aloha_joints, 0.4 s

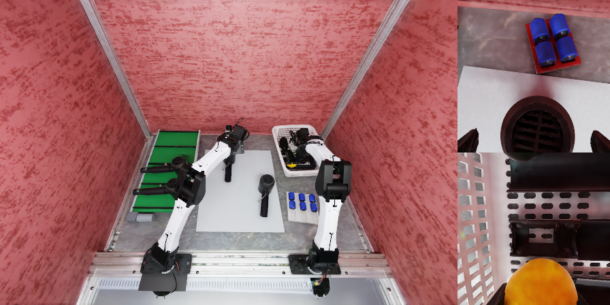R joints -1 130 108 -55 -4 -5, 496 -304 45, 23 6 -97, 8 -100 -4, 43. L joints -32 138 129 -48 -24 -32, 535 51 119, 62 9 -78, 13 -99 -1, 90. Camera -119 57 893, 63 0 -78, 0 -100 1
[-0.553, 2.416, 2.245, -0.840, -0.417, -0.564, 0.99, -0.025, 2.276, 1.887, -0.953, -0.075, -0.086, 0.47]

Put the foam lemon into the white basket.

[-0.555, 2.430, 2.250, -0.845, -0.417, -0.563, 1.00, -0.034, 2.240, 1.863, -0.951, -0.037, -0.077, 0.43]
